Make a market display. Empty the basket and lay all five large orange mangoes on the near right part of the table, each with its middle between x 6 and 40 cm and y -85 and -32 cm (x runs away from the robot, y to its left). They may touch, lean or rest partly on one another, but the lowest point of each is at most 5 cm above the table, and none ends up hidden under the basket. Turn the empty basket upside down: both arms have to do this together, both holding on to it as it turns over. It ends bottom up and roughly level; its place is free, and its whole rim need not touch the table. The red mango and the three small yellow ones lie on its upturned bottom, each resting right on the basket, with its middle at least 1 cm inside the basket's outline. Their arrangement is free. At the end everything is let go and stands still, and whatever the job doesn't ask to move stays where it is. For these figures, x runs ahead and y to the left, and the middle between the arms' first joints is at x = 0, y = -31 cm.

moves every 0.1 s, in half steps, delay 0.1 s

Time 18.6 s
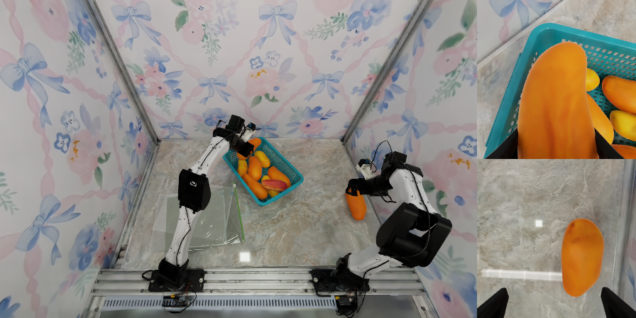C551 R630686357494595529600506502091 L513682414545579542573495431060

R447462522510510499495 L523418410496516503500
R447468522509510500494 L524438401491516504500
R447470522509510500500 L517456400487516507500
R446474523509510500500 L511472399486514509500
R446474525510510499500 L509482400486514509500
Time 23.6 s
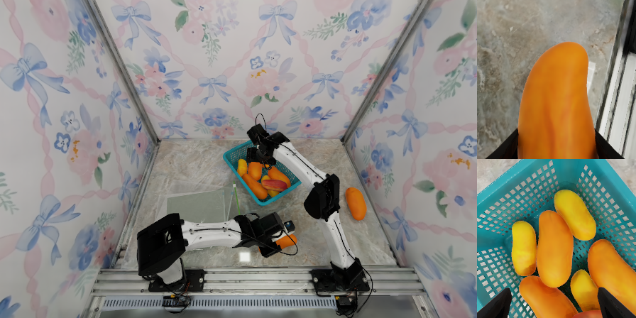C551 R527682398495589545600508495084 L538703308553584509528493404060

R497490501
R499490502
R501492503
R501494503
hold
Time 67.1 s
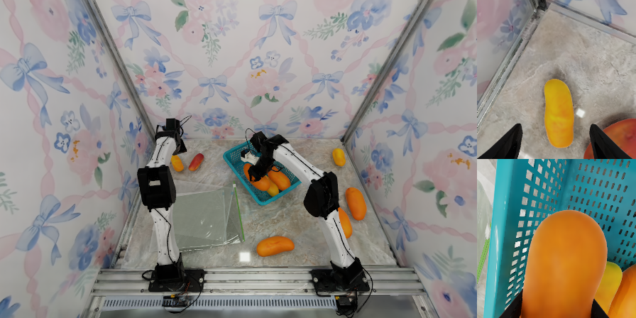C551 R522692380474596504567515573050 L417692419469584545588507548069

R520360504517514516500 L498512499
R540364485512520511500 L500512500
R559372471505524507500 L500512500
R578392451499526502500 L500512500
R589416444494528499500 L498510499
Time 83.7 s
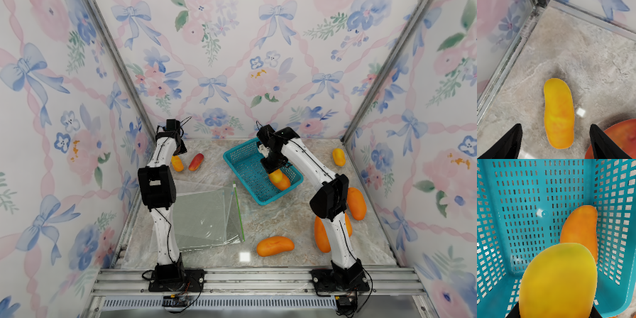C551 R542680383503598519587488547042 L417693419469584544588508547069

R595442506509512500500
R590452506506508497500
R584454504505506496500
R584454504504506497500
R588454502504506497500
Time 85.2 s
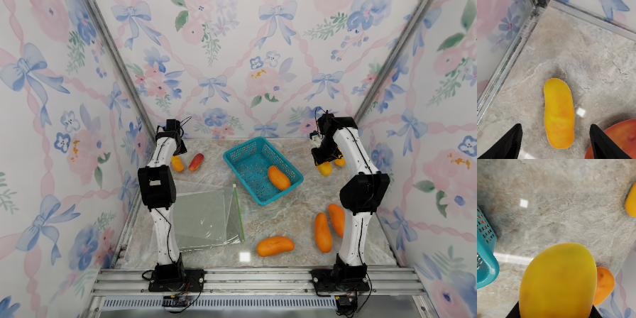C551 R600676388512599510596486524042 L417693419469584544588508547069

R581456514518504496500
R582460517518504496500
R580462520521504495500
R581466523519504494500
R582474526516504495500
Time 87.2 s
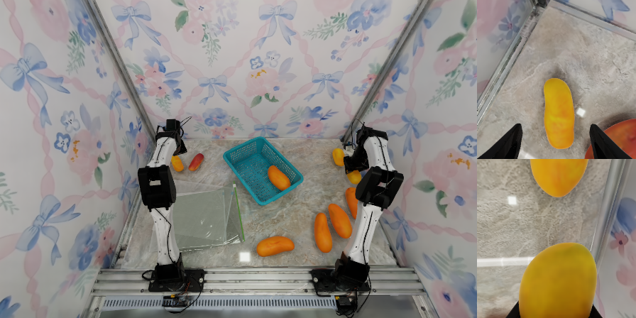C551 R643700392513599500599487505042 L417693419469584544588508547069

R499516511503506499500
R501512512504506500500
R499510511504506500500
R499512511503506499500
R498514508502506501500
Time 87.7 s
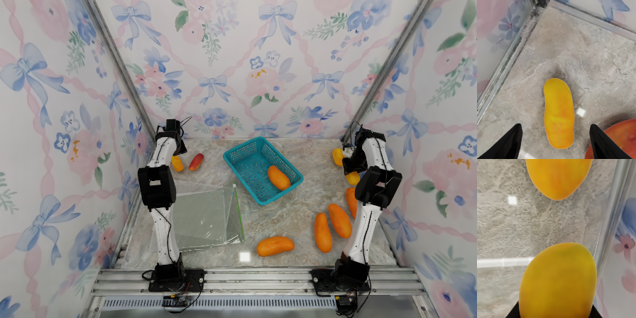C551 R643704393513599500599487504042 L417693419469584544588508547069

R498512508
R498506508
R498500508
R498496508504504500500
R498494508504504500500
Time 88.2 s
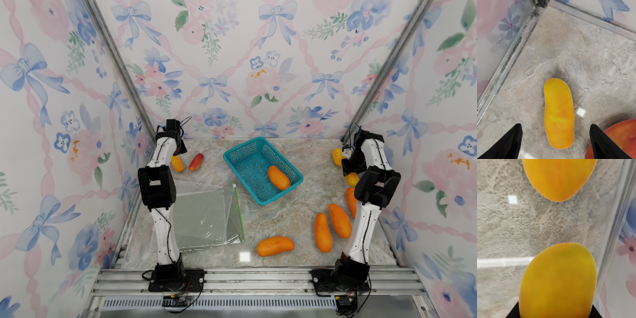C551 R643706393513599499599487503042 L417693419469584544588508547069

R498494508504504500500
R499496506
R499496506
R499494506
R498496504
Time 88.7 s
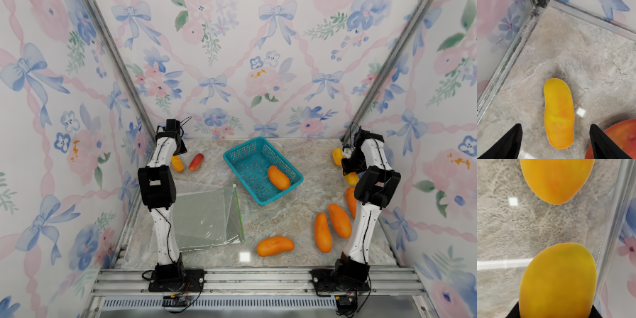C551 R643706393512599500599488501042 L417693419469584544588508547069

R498494504
R499494502
R499496502
R501496503
R501496503
R501496503
R499496502
R499496502
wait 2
R501520498501502498500
R503544495
R502554492
R502540496
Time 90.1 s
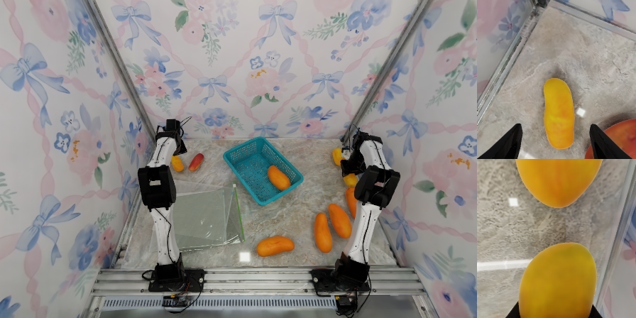C551 R643711392512599499599488501042 L417693419469584544588508547069

R504510509506502497500
R505500507506502497500
R503496504
R502496501
R501496498503502499528
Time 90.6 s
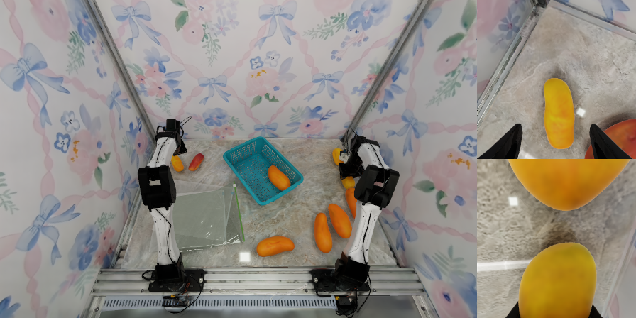C551 R643715393512599499599488501042 L417693419469584544588508547069

R500494496501502498528
R500492496501502498517
R501486498
R501480498
R500478500
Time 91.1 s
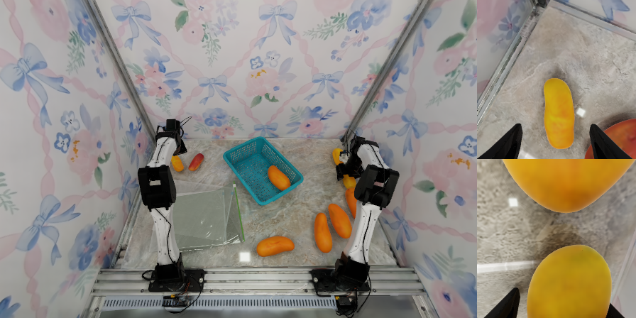C551 R643716393512599500599488500068 L417693419469584544588508547069

R496444500
R490414497
R489388499503496499500
R488384496508494498500
R485396485506490497500
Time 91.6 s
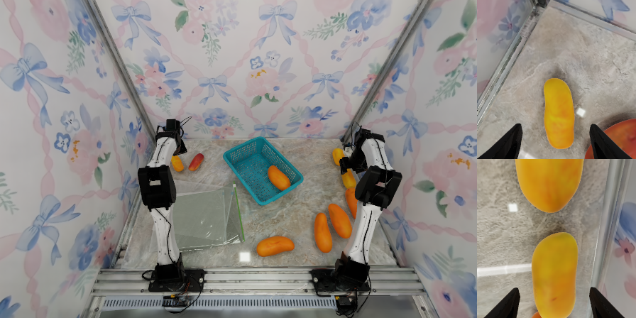C551 R644703395514599505599486498068 L417693419469584544588508547069

R483402484507486495500
R467412494507482495500
R447422497506478497500
R424442498501478498500
R412456495496478500500
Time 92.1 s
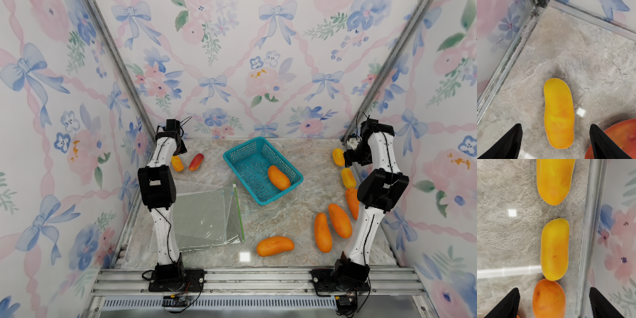C551 R639685393516598511599484503068 L417693419469584544588508547069

R406470493496480500516
R407478491498482499516
R411482488496484498508
R412484491496486498500
R413492496499488497500
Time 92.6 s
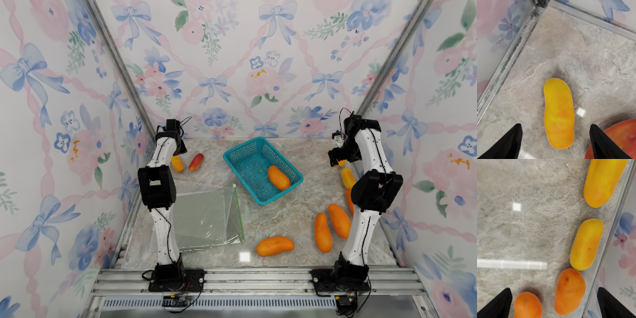C551 R618679392514598512597484517084 L417693419469584544588508547069

R413500492497488496500
R414500490500490496500
R416496496505490496500
R417496498507490495500
R416498500507490495500
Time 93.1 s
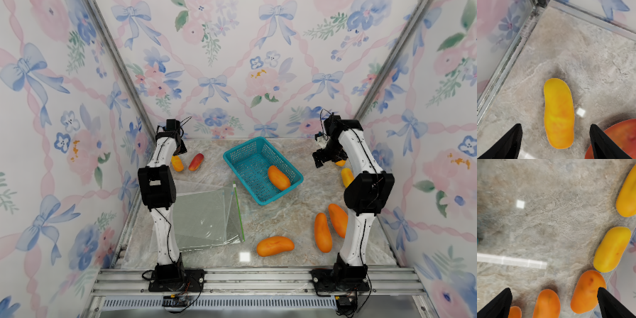C551 R602679389513598512595484526084 L417693419469584544588508547069

R415498502507490495500
R415500502507490495500
R416502500507490495500
R417500498507490495500
R416500500507490495500
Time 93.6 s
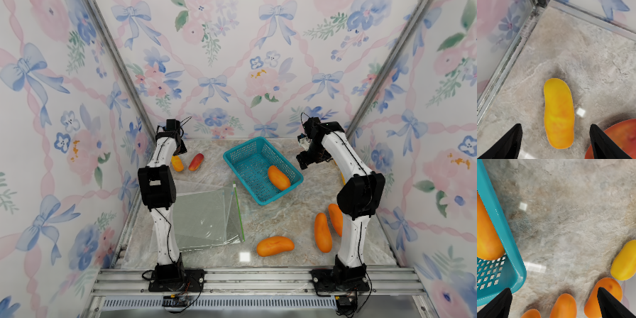C551 R584679388513598517592482534084 L417693419469584544588508547069

R416498500508490493500
R415500502508490493500
R416500504510490494500
R421500507509490496500
R431504510507492495500
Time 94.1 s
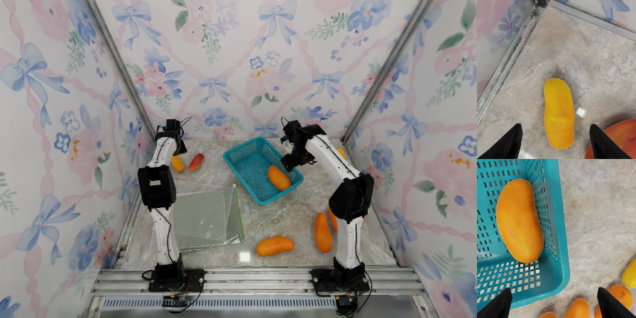C551 R566678386512597522589479541084 L417693419469584544588508547069

R443510513506494494500
R464520512501498494500
R472528510498498492500
R475528509498498492500
R473526508498496492500
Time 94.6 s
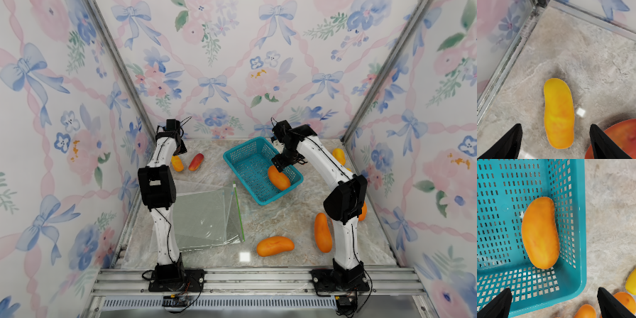C551 R556676386511596527587478544084 L417693419469584544588508547069

R472526505498496492500
R474526506497496494500
R477526508497498494500
R478526506498498492500
R477526506498498492500
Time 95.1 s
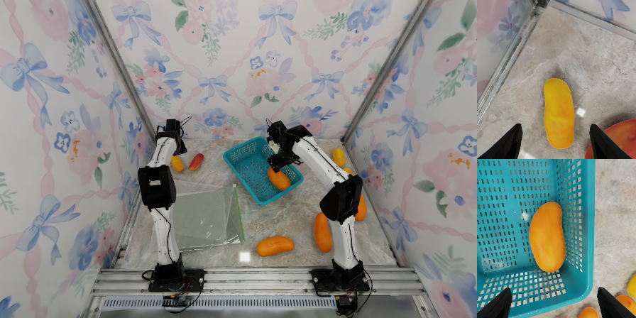C551 R552676386510595528586477545084 L417693419469584544588508547069

R482526504498498492500
R487526507497498494500
R495526509497500494500
R497526510495500493500
R497526510495500493500
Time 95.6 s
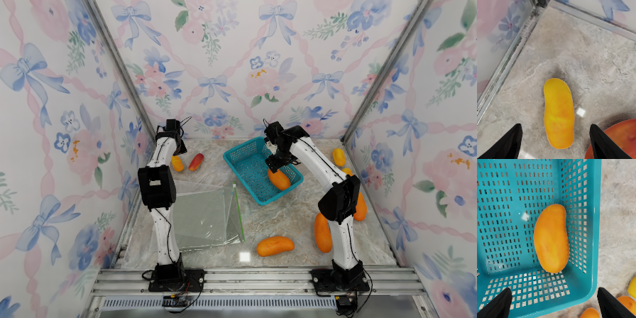C551 R550676385511595528586477546084 L417693419469584544588508547069

R497526510497500494500
R498526504497500494500
R500516500
R498508499
R498508499
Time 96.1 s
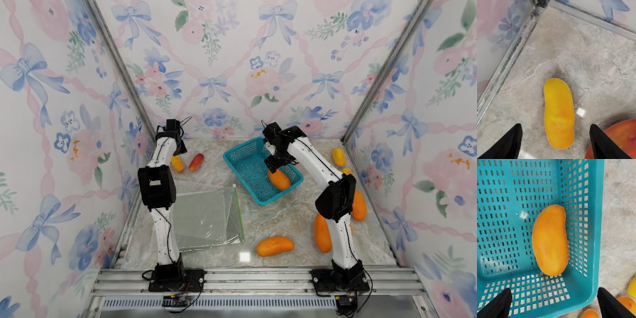C551 R550678387513595528585475546084 L417693419469584544588508547069

R498508499
R500506500
hold
hold
hold
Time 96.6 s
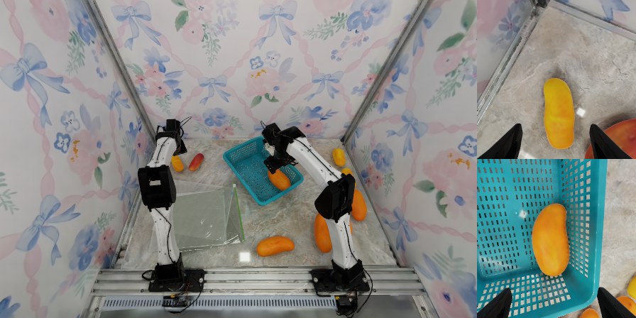C551 R550679387514595527585475546084 L417693419469584544588508547069

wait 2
R501526503498500499500
R504552505497502496500
R505576507496504495500
R506578515497504496500
R503570520501506498500
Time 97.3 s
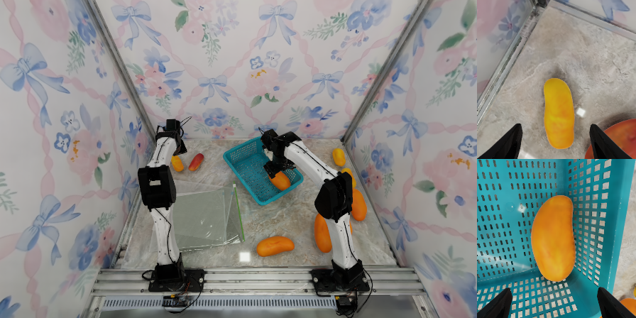C551 R550689386517596522584474547084 L417693419469584544588508547069

R506574523501506498500
R510578524502506496500
R512572525503506499500
R514568525
R516562529504504500500
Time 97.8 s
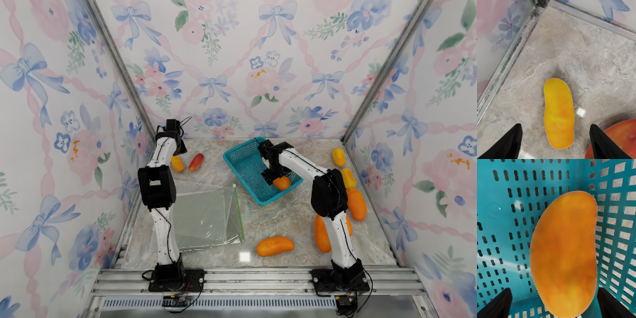C551 R550705387520596519584473547084 L417693419469584544588508547069

R518546530506504501500
R516540525
R511528517
R508520511
R505510507
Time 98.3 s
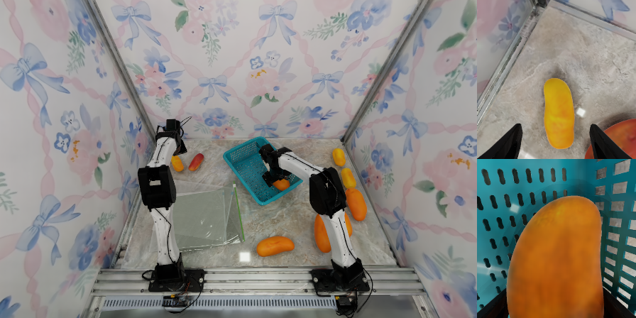C551 R552713390521595522585472544084 L417693419469584544588508547069

R506508506
R507506504497498501495
R508506502497498501495
R508504502497500501491
R506504501497498501491
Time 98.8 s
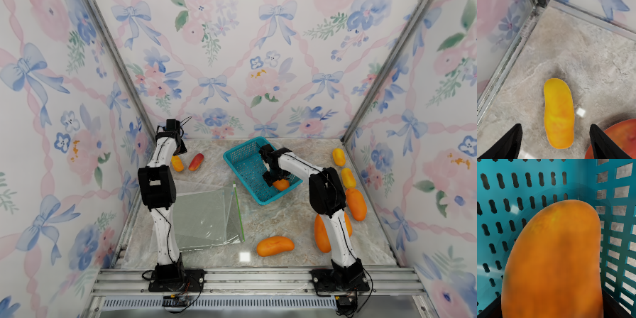C551 R552714391520595522585471544078 L417693419469584544588508547069

R503502499497498501491
R503500499497498501491
R501500498497500501491
R501498498499500502491
R501488498500500500495
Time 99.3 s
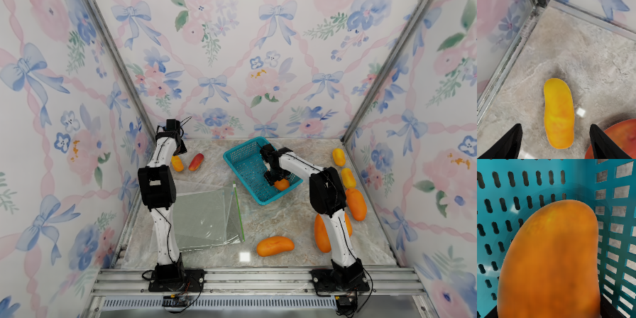C551 R553714391520596522585472544068 L417693419469584544588508547069

R500478500500500500495
R496440500500500500495
R491402500502500501506
R486370501505500503500
R487360495509502505500
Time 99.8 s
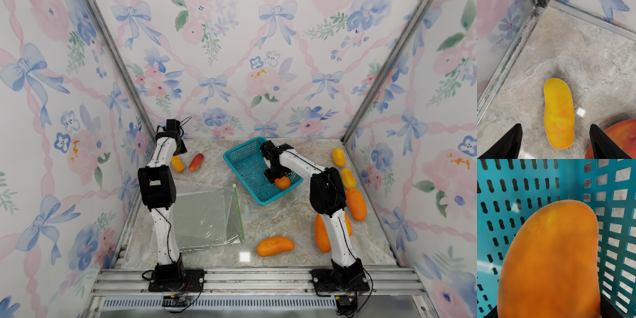C551 R552707392519596522585473545068 L417693419469584544588508547069

R488360489512502504500
R490360481513502505500
R493360480517504507500
R493360480522508510500
R515374465517510507500
